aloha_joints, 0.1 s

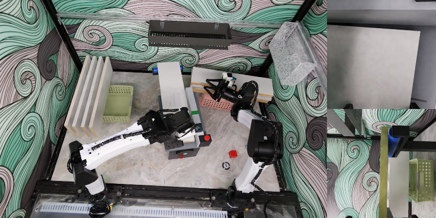R joints -3 112 65 48 -65 90, 477 -174 248, 46 89 2, 3 0 -100, 51. L joints -62 96 102 -72 -9 16, 194 -25 261, 32 -29 -90, -93 -26 -25, 50. Camera -122 28 1000, 51 0 -86, 4 -100 2
[-1.089, 1.672, 1.774, -1.260, -0.150, 0.274, 0.53, -0.046, 1.950, 1.126, 0.841, -1.135, 1.569, 0.55]

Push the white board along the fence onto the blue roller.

[-0.991, 1.714, 1.825, -1.220, -0.118, 0.378, 0.54, 0.018, 2.064, 1.302, 0.711, -1.293, 1.551, 0.64]
